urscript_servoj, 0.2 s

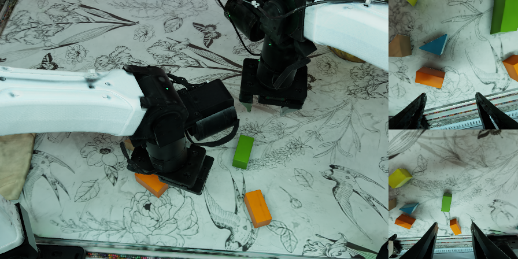R joints 41 102 88 -73 4 45, 266 -94 142, 8 -1 -100, -8 -100 0, 55. L joints -61 91 61 -55 -5 -43, 151 62 79, 11 -3 -99, -30 -96 0, 83. Camera -158 12 701, 55 3 -83, 6 -100 1
servoj([0.7082, 1.7780, 1.5346, -1.2722, 0.0709, 0.7801]) # right
rq_move(108) # right
servoj([-1.0693, 1.5906, 1.0637, -0.9684, -0.0894, -0.7589]) # left
rq_move(33) # left

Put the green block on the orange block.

servoj([0.7465, 1.8163, 1.4523, -1.1893, 0.0436, 0.9230]) # right
rq_move(109) # right
servoj([-1.0040, 1.4915, 0.9777, -0.9099, -0.0902, -0.5416]) # left
